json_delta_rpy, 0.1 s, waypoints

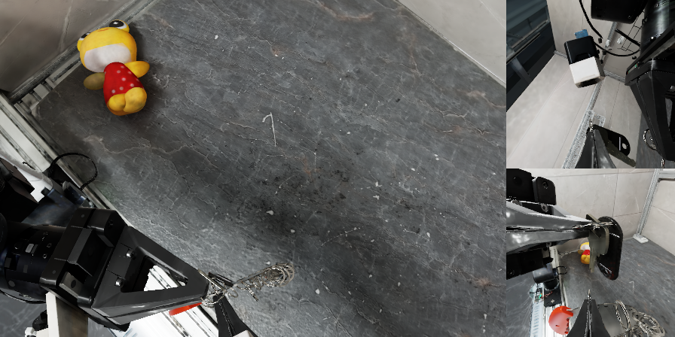R 107 -3 351, 31 92 -23, 94 -33 -3, 1. L 106 30 417, 57 -79 20, -16 -35 -92, 2. Camera 145 -2 750, 19 18 -97, 70 -71 0

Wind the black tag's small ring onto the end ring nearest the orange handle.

{"right": {"position": {"x": -0.2, "y": 0.2, "z": 0.1}, "rotation": {"roll": 0.0, "pitch": -0.1, "yaw": 0.2}, "grip": 0.00}, "left": {"position": {"x": -1.8, "y": -1.7, "z": -3.4}, "rotation": {"roll": 0.7, "pitch": 0.3, "yaw": -0.6}, "grip": 0.00}}
